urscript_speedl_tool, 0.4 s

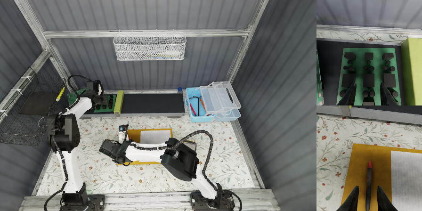R -181 805 392, -6 69 72, 99 -2 11, 25. L -377 779 690, -6 74 67, 100 1 9, 33. Camera 891, -1 78 63, 100 1 0

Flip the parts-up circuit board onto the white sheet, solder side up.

speedl(in_tool([0.152, 0.211, -0.074, 0.28, 0.87, 0.01]), a=5) # right
rq_move(153) # right
speedl(in_tool([-0.035, 0.002, 0.059, 0.00, 0.00, 0.00]), a=5) # left
rq_move(162) # left
